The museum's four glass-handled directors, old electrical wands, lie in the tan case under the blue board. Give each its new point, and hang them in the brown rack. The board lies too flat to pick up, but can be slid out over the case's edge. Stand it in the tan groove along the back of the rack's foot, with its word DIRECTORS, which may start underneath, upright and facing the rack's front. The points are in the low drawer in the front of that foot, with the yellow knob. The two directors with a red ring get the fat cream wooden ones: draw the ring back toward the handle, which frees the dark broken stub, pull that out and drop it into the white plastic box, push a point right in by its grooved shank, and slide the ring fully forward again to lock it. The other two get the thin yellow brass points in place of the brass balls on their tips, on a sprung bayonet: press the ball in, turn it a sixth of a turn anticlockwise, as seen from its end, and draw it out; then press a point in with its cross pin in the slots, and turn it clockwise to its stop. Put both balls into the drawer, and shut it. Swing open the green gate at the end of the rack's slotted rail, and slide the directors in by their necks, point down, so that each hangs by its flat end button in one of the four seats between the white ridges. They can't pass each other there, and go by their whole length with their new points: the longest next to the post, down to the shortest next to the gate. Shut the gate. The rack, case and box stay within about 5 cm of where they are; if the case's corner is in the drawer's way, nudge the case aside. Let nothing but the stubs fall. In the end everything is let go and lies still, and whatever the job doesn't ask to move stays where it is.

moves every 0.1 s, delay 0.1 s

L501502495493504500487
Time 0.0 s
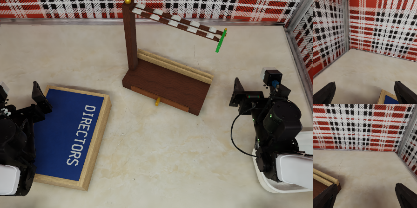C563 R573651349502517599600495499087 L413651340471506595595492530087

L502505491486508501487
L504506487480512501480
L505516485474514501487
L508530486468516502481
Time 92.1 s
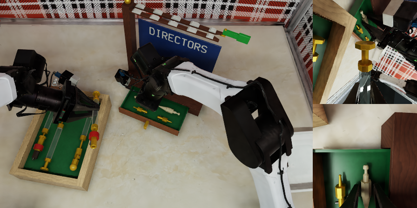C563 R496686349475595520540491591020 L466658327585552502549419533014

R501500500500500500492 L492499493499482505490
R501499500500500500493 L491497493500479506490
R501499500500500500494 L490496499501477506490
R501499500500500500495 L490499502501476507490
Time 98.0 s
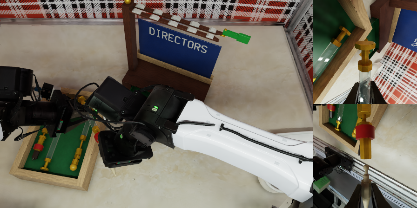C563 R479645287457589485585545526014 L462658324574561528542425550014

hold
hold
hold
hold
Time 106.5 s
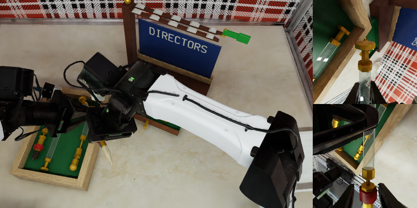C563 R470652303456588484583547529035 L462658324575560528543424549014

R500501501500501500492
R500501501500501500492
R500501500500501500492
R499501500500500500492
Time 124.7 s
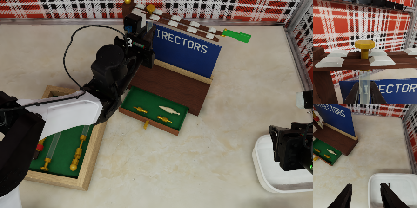C563 R571626302492565575599498511043 L502627374543495590590501457014

L494502504
L495502504
L495502503
L495502503
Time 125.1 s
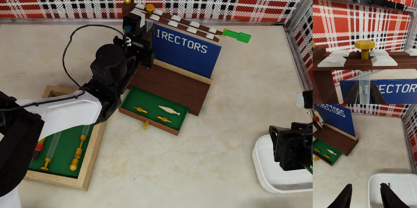C563 R571626302492565575599498511043 L501627374543495590590500457014

L496502503
L497502502
L499502501
L501502500
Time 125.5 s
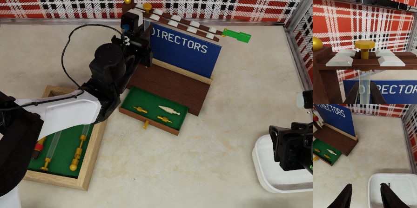C563 R571626302492565575599498511043 L500627375540495591591500460014

L502502500
L502502500
L502502500
L502502500
L502501500
L502501500
L502501500
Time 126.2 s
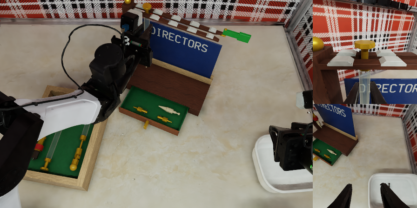C563 R571626302492565575599498511043 L499627375540495591592500460014

L502501500
L502501500
L502501500
L501504499
L501507499
L501510499
L501512499
L501514499
L501514499
L501514499
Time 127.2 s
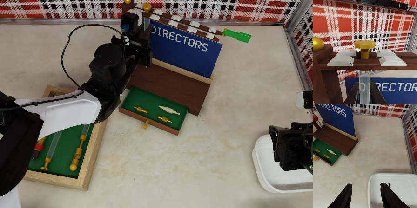C563 R571626302492565575599498511043 L499627375540495591592500460014

L501514499
L501513499
L501514499500501500519
L501514499500501501519
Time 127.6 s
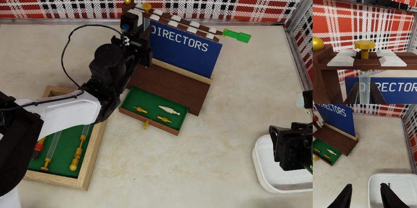C563 R571626302492565575599498511043 L499627375540495592592500460016

L502512499500501500516
L505513498
L506512498498502502500
L505509497498502502500
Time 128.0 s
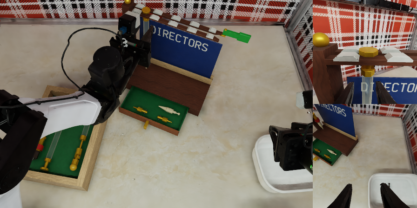C563 R571626302492565575599498511043 L498628375539493592592499461031

L504505497
L503503498
L502501499
L502501500
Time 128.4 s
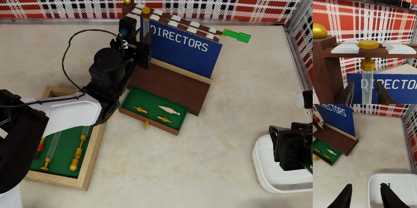C563 R571626302492565575599498511043 L498630375539495592592500461031

L502501500
L502501500
hold
hold
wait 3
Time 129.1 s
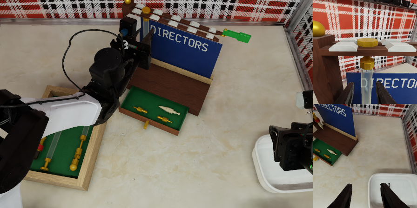C563 R571626302492565575599498511043 L498630375540495592592500460031

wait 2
L495499488
L490500477
L483502467498500500500
L480490464499499499500
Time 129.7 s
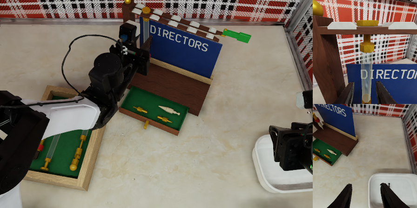C563 R571626302492565575599498511043 L497637372540501592592501460031

L475481466496498499500
L470485469490497501500
L466498471483496503500
L463511473477495506500
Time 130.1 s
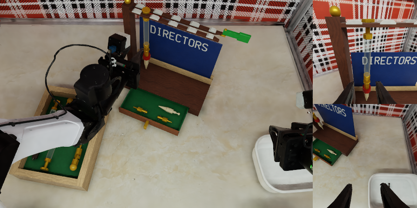C563 R571626302492565575599498511043 L491634361541508591591500459031

L462523473474495508500
L459530473471494509500
L458534471470494510500
L459534468470495510500
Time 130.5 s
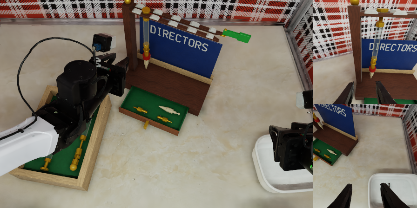C563 R571626302492565575599498511043 L481636353536529589593497463031

L460532467470495509500
L460527467471495509500
L461521468472495508500
L462516468473496507500
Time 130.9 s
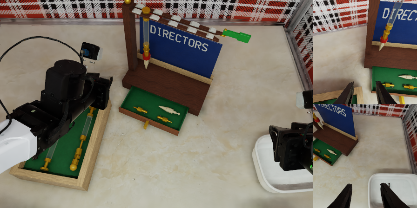C563 R571626302492565575599498511043 L468647343527560575595497469031

L462515467473496507500
L462516465473496507500
L463516463473496508496
L462515462473497508500
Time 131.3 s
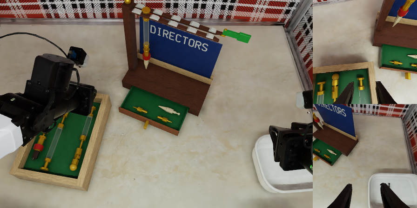C563 R571626302492565575599498511043 L459651336520578560596496474031

L463515462473497509500
L462516462473497509500
L463519462472498509500
L464519462472498509500
